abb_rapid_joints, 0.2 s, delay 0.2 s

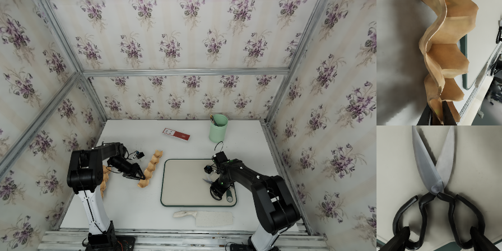R joints 23 99 57 -44 -3 -26, 271 -179 27, 5 7 -100, 75 -66 0, 75. L joints 8 120 74 -64 41 31, 305 235 33, -17 -69 -70, -19 -68 71, 10. Camera -108 -53 916, 67 6 -74, 6 -100 -2
T_ROB_R: MoveAbsJ [22.5,99.0,56.6,-43.8,-2.5,-25.6], vmax, fine, tool0;
T_ROB_R: g_MoveTo 74.8;
T_ROB_L: MoveAbsJ [8.2,120.0,73.5,-64.4,41.1,30.8], vmax, fine, tool0;
T_ROB_L: g_MoveTo 10.4;

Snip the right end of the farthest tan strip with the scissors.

T_ROB_R: g_MoveTo 73.8;
T_ROB_L: MoveAbsJ [2.0,115.3,84.5,-77.3,27.3,30.1], vmax, fine, tool0;
T_ROB_L: g_MoveTo 0.0;
